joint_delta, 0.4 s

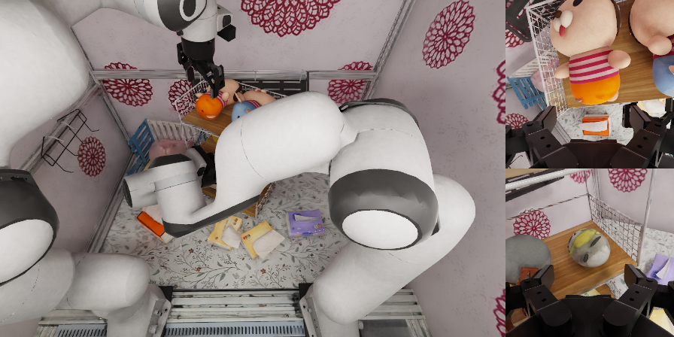R joints 29 5 40 -126 -55 87 102, 347 8 308, 60 -66 -45, -78 -61 -15, 82. L joints -2 -15 -25 -99 4 93 -32, 446 80 543, 19 11 -97, -62 -76 -21, 85. Camera -140 -48 878, 65 -2 -76, -2 -100 1

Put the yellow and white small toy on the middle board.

R500514505513504484515501 L500500500500500500500501
